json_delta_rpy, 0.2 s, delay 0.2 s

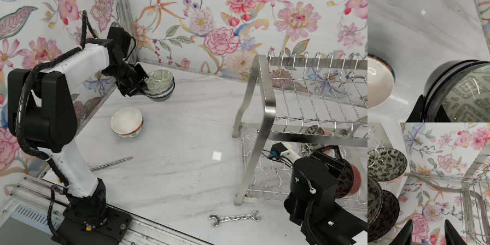R 281 -244 222, 92 -38 -11, 13 1 99, 41. L 393 320 170, 44 -21 -88, 63 -62 46, 15. Camera -130 -29 717, 60 24 -76, 34 -94 -2

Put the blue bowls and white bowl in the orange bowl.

{"right": {"grip": 0.45}, "left": {"position": {"x": -24.1, "y": 13.6, "z": 1.4}, "rotation": {"roll": 0.3, "pitch": 0.0, "yaw": 3.8}, "grip": 0.00}}
